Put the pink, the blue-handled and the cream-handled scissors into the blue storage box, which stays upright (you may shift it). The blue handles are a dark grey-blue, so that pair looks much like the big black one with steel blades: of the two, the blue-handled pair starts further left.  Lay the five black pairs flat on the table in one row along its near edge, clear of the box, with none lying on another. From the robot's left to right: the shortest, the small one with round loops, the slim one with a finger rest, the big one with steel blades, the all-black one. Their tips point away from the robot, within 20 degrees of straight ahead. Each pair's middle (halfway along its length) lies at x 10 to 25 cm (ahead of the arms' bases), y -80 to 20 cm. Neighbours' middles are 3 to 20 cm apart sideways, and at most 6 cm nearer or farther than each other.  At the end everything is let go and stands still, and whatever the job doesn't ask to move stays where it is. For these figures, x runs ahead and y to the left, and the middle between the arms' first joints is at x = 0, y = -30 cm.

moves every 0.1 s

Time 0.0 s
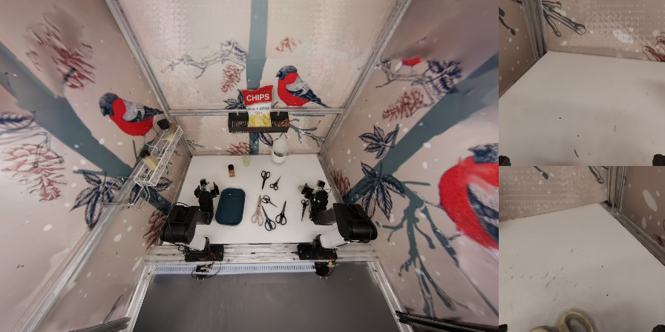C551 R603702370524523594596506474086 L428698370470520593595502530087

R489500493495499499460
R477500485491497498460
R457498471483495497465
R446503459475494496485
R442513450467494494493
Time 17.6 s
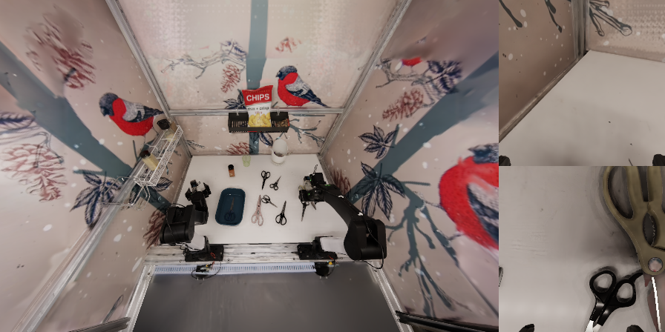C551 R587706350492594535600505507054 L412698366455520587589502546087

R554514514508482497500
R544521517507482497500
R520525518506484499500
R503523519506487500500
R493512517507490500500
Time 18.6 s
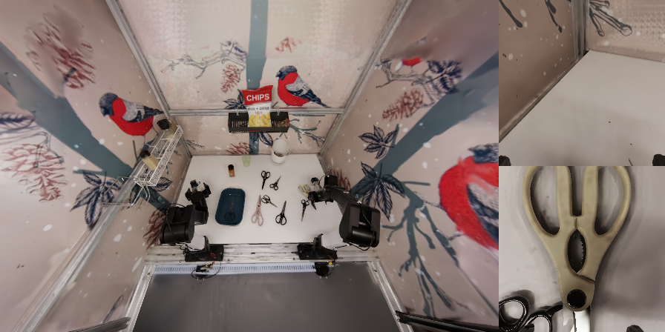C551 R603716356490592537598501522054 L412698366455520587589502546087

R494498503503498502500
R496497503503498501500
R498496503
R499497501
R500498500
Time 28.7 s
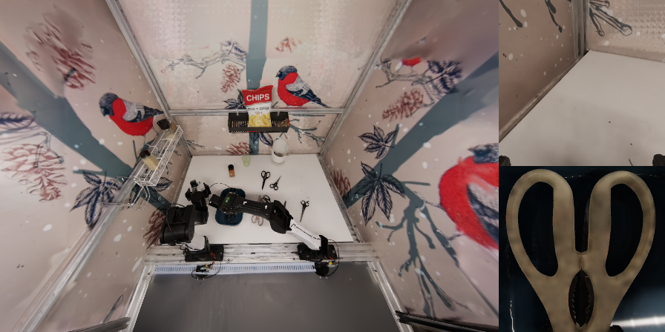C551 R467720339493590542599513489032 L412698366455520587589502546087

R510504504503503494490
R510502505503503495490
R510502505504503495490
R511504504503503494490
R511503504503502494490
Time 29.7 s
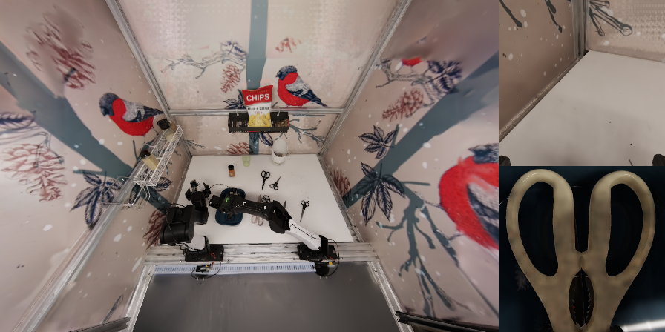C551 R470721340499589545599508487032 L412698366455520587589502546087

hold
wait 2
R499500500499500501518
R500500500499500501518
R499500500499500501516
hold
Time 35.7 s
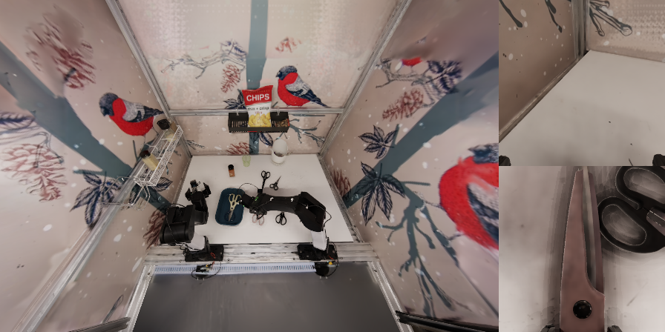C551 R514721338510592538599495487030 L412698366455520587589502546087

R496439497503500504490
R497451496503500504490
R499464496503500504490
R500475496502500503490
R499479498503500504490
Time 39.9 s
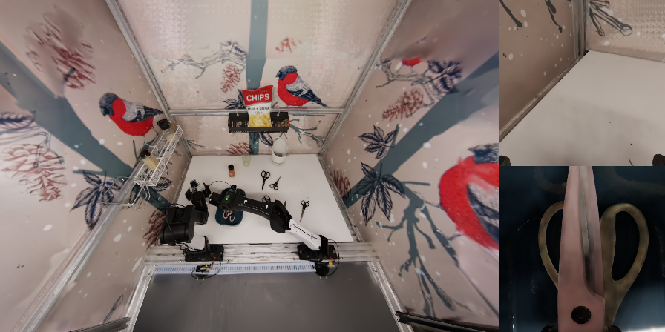C551 R469715343497588548599511487029 L412698366455520587589502546087

R503508495497499498490
R503508496497499498490
R502507496497499498490
R502507495497499499490
R501507495497499499490
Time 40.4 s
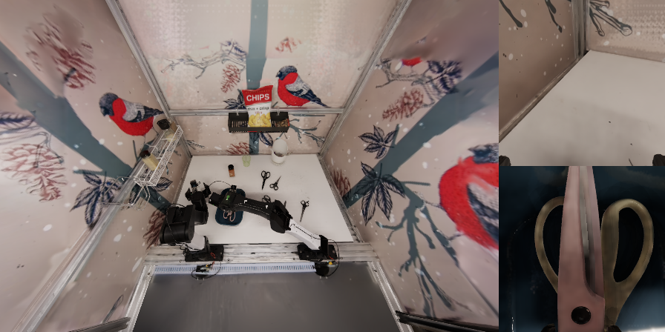C551 R469716343497588548599511487029 L412698366455520587589502546087

R502507496497499499490
R501506496497500499490
R501507496497500499490
R501506496497499499490
R501506496497500499490
R501506496497499499490
R501506496497499499490
R501503498497500499490
R500500500497500499490
R499499500497499499518
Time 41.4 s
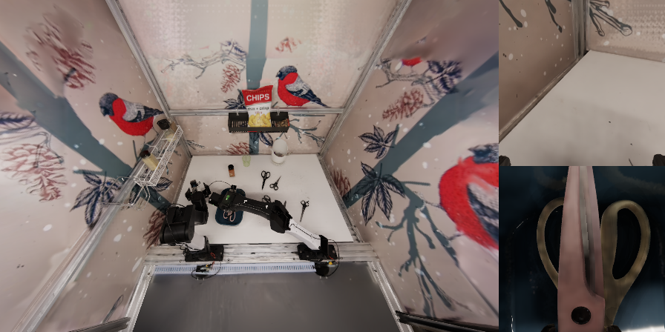C551 R469716343497588547599510487030 L412698366455520587589502546087

R499500500498499499518
R501501500498500499516
R498490505
R495478508505500504500
R492472511507500506500
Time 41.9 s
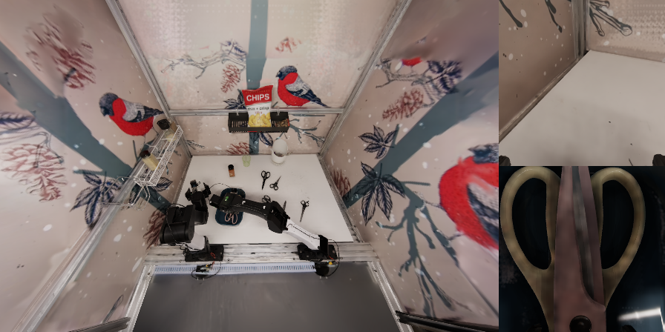C551 R472723340503592539599502487046 L412698366455520587589502546087

R491461511509501510500
R492449511510501513500
R499428510512498516500
R504411510513496519500
R530427512506485509500
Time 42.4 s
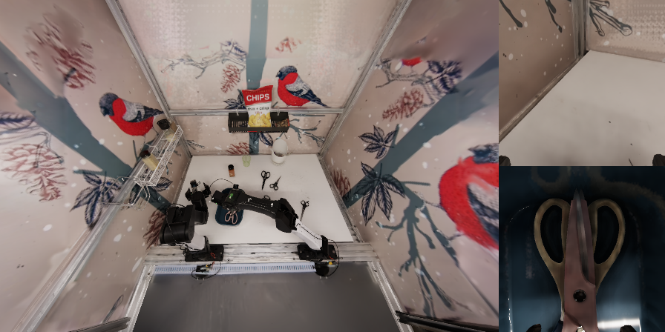C551 R474707340492589544599513491046 L412698366455520587589502546087

R551451516500475498500
R570481515492465487500
R575499512488459482500
R573506505485453482490
R572506499483450484490
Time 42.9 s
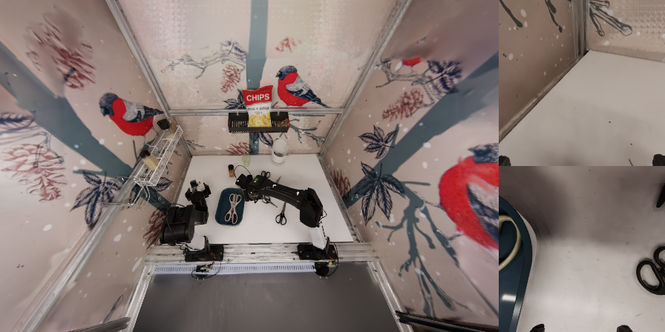C551 R505702348496596528597497525039 L412698366455520587589502546087

R572507497481447488494
R572510496480446490500
R563519495481451493500
R552525493483456496500
R528526490489467499500
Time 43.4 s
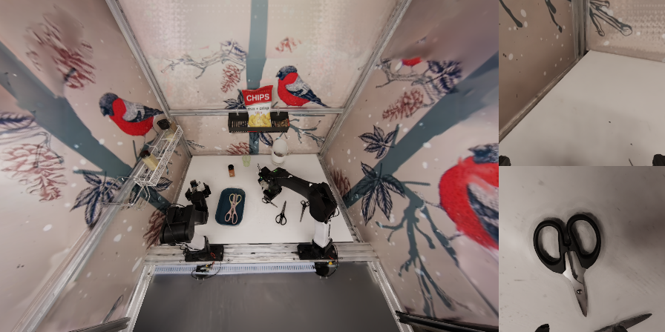C551 R535710351503600502572497569036 L412698366455520587589502546087

R508525490494477502500
R495514494498486504500
R492507498500492505500
R492502499501495504500
R494502497500497503500
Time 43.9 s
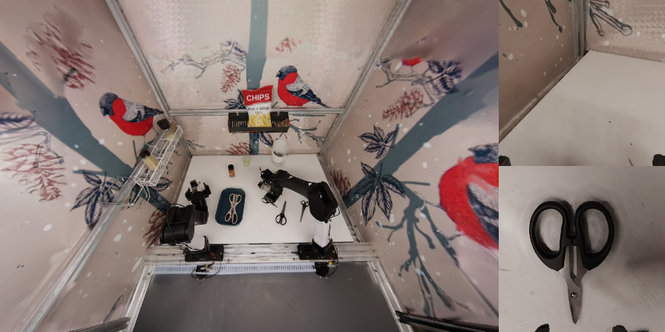C551 R537714350502600499562499579036 L412698366455520587589502546087

R496502496499497502500
R496502495499498502500
R497501495
R497500496
R497498498
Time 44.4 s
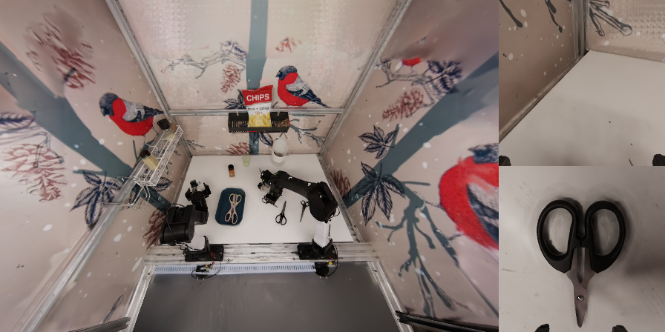C551 R536715349501600498560501580036 L412698366455520587589502546087

R498497500
R499497501
R500497501
R500497501
R500497501
R500497501
R500498501
hold
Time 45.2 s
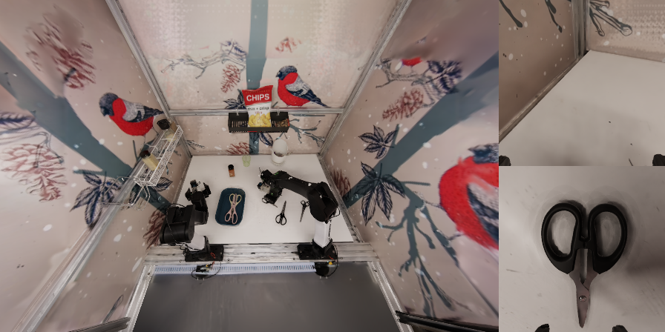C551 R536715349500600498560501580036 L412698366455520587589502546087

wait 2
R502505500
R504511500500502500500
R504518500
R503521500
R501521502
R500522503
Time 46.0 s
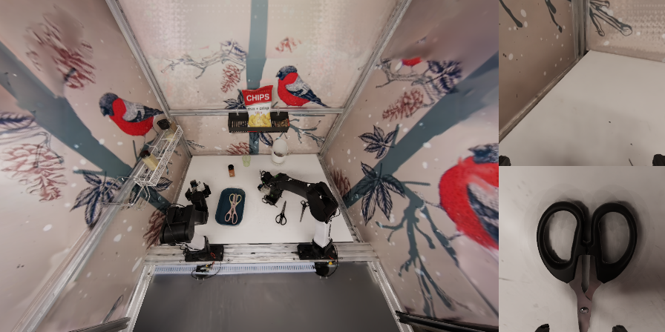C551 R536719348499600499560501580036 L412698366455520587589502546087

R501523502
R501524501
R502521500
R502519500498502498500
R503517499497502498500
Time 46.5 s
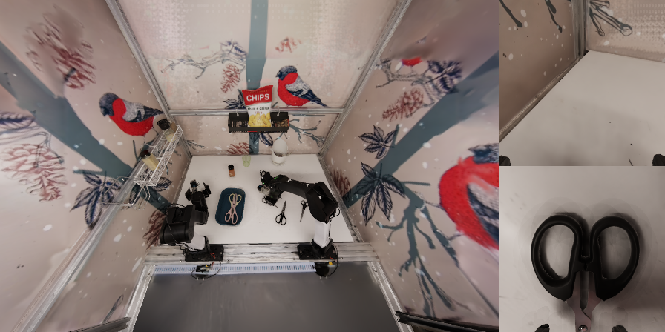C551 R535722349498600501560500580036 L412698366455520587589502546087

R504516498497502498500
R505516498497502497500
R505515497496502497500
R504513498497502498500
R503507499
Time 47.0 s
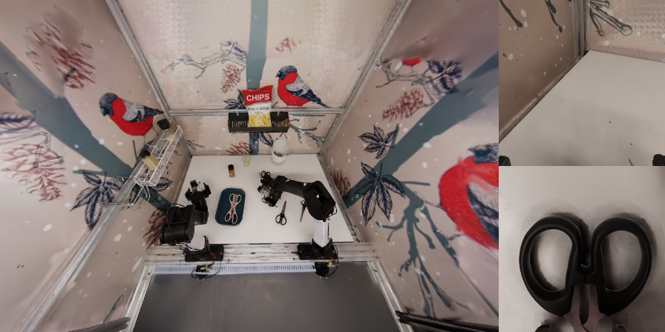C551 R536725348500600499561501579036 L412698366455520587589502546087

R501502500
hold
hold
R501501500500500500464
R501501500500500500464
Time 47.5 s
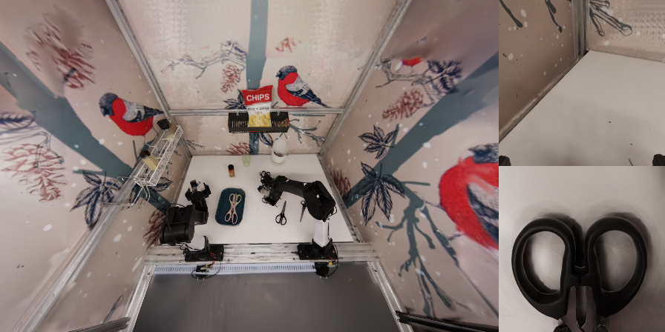C551 R536725349500600499561501579015 L412698366455520587589502546087

R500501498499499500485
R500501498499499500486
R500501498499499500486
R500487498
R500473498
R500457499
R498443502
R498451502
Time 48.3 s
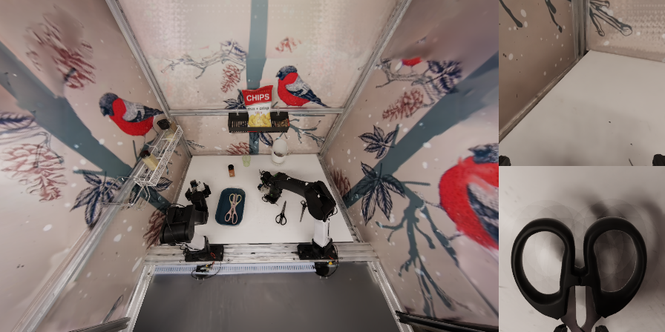C551 R536718349500600498562502579015 L412698366455520587589502546087

R500464499
R503479495
R502485496
R500486499
R499486500
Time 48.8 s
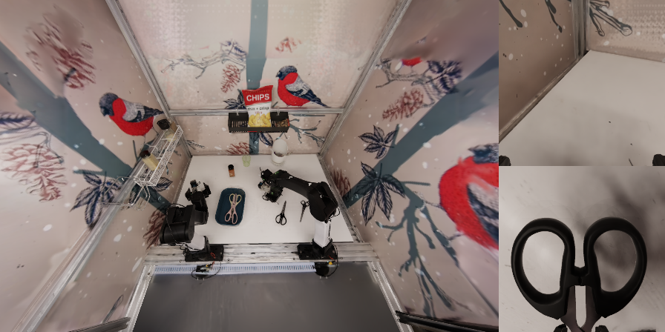C551 R537714348501600497562502579015 L412698366455520587589502546087

R498486502503499502490
R497488503503499502490
R497492503
R498497502
hold
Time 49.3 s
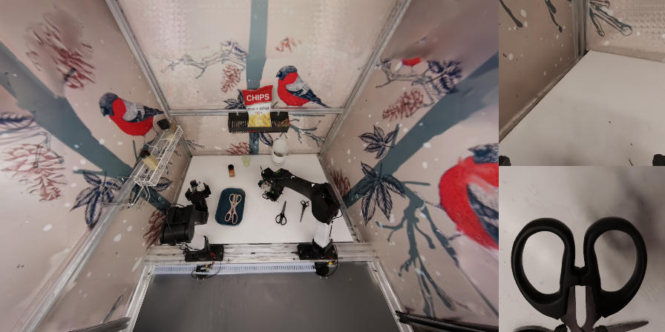C551 R536710349499600499561501579015 L412698366455520587589502546087

hold
hold
hold
hold
R496501496500490499490
R491501491500481499490
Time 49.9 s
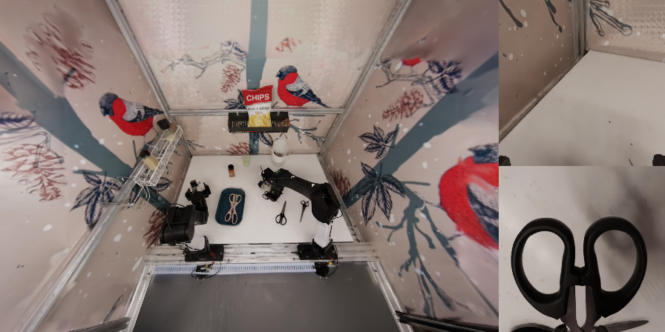C551 R536710348500600499558501581015 L412698366455520587589502546087

R483501481500463499490
R476502473500449499490
R473502468500438499490
R473502466500432499490
R474503465500429499490
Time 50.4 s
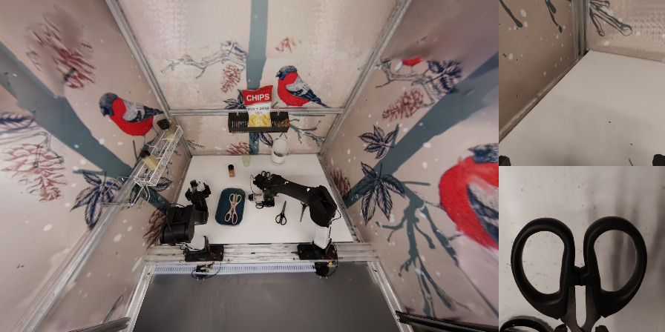C551 R525710338500600498496502600015 L412698366455520587589502546087

R475503465500428499490
R475503465500427499490
R475504466500426499490
R474505467500426499490
R472506468500426499490
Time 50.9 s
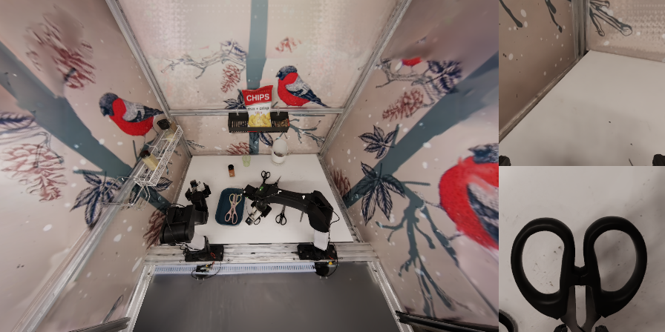C551 R514709324500600498418501558015 L412698366455520587589502546087

R474519472500433499490
R478535475500440497490
R489545484499459496490
R497548490499476496490
R503541496499488496490
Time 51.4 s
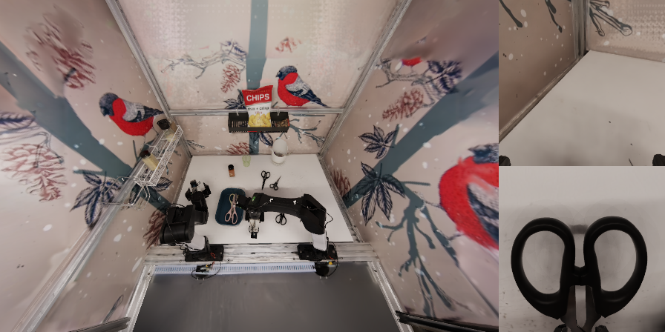C551 R506718317500600499400500503015 L412698366455520587589502546087

R502535498499494497490
R502526498499497497490
R504521497499498497490
R507517496499499496490
R508516496498499495490
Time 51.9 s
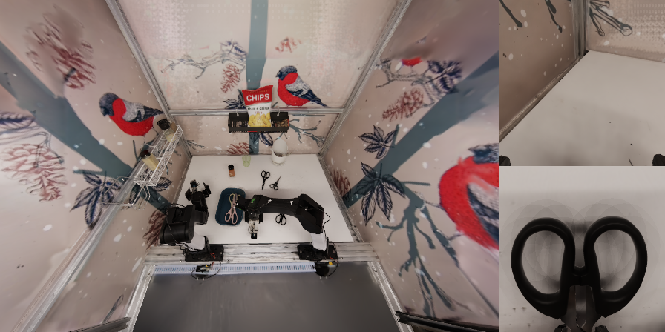C551 R505721318498600500400498499015 L412698366455520587589502546087

R509515495498499495490
R509515495498500495490
R508514496498500495490
R506510497499500496490
R503504498
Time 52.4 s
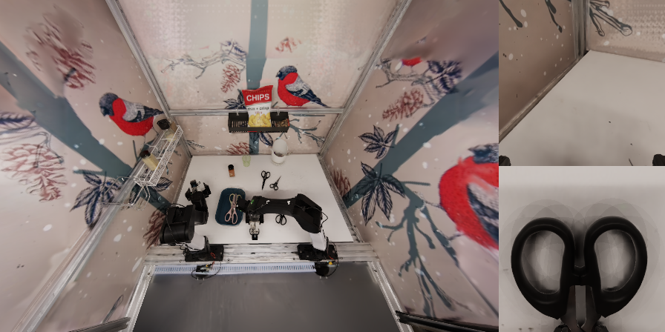C551 R507725317502600498400502499015 L412698366455520587589502546087

hold
hold
hold
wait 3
R500499500500500500518
R501499500500500500518
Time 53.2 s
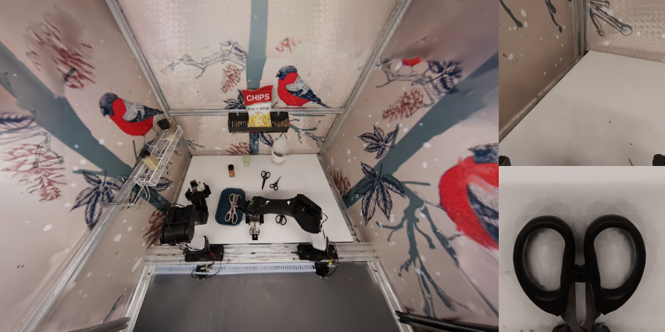C551 R507725317502600499400502499024 L412698366455520587589502546087

R500499500500500500515
hold
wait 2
R499485500
R499471500
R504453511500514501500
